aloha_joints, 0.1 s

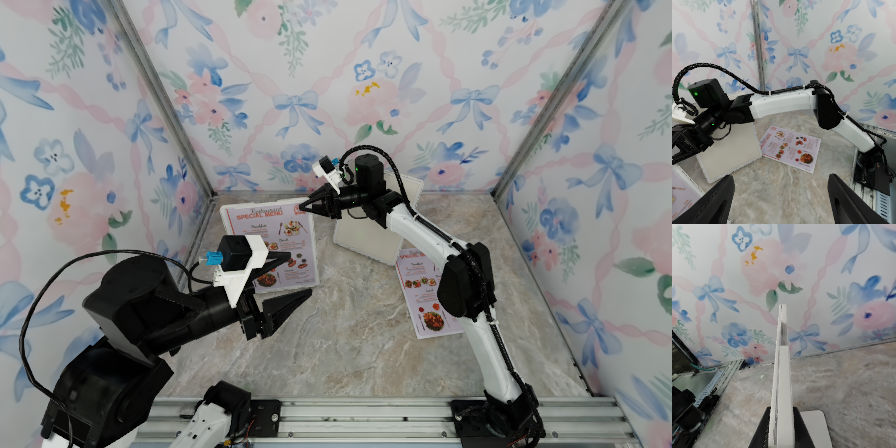R joints 34 140 131 -3 -67 7, 434 155 275, -17 98 -9, 94 13 -32, 13. L joints -20 40 72 -43 39 7, 148 139 426, 50 -85 -16, -86 -50 0, 69. Camera -51 74 797, 63 0 -78, 0 -100 0
[-0.341, 0.693, 1.251, -0.754, 0.679, 0.130, 0.75, 0.585, 2.451, 2.288, -0.060, -1.166, 0.125, 0.14]

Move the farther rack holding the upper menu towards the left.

[-0.341, 0.693, 1.251, -0.754, 0.679, 0.130, 0.76, 0.585, 2.450, 2.284, -0.075, -1.152, 0.113, 0.57]
